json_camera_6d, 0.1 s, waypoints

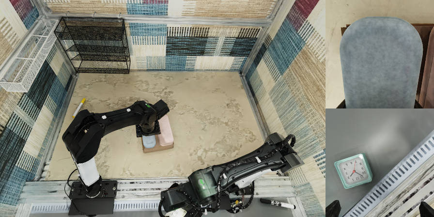R 56 377 670, -23 70 68, -71 -60 38, 92. L -72 123 893, -6 44 90, 98 -14 13, 62. Camera 882, 3 -57 -82
{"right": {"position": [0.056, 0.377, 0.670], "rotation": [-0.672, 0.396, -0.626, -0.705, -0.600, 0.378], "gripper": 0.092}, "left": {"position": [-0.072, 0.123, 0.893], "rotation": [-0.178, -0.890, 0.420, 0.982, -0.137, 0.127], "gripper": 0.062}}

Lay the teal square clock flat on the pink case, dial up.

{"right": {"position": [0.076, 0.420, 0.655], "rotation": [-0.441, 0.516, -0.734, -0.881, -0.404, 0.245], "gripper": 0.092}, "left": {"position": [-0.076, 0.121, 0.898], "rotation": [-0.192, -0.897, 0.399, 0.978, -0.143, 0.151], "gripper": 0.075}}
